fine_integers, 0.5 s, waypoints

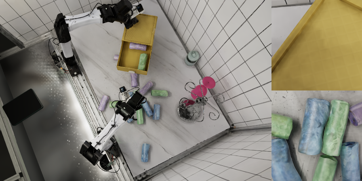R 230 -171 183, 17 26 -95, 99 -8 15, 63. L 486 264 236, 69 -6 -73, -8 -100 0, 0. Camera 163 -364 1391, 10 20 -97, 89 -45 0
22992,-17072,18298,-22080,-20698,-4686,6322,48621,26367,23621,28885,-1213,11507,0

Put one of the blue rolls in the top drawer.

18173,-22907,9542,-17382,-21639,-3626,6366,48252,26461,22750,29133,-1244,11021,0
